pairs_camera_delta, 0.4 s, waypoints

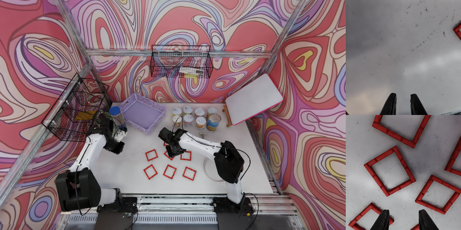R 15 230 868, -1 49 87, 93 -31 19, 32. L -312 203 828, 6 50 86, 93 28 -23, 19. Camera 896, 1 -63 -78

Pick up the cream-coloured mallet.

R: position x=+144 y=-51 z=+52 rotation rx=+6.8 ry=+7.7 rz=+15.7 grip=+1 | L: position x=+0 y=+0 z=+0 rotation rx=+0.0 ry=-0.1 rz=+0.1 grip=+1
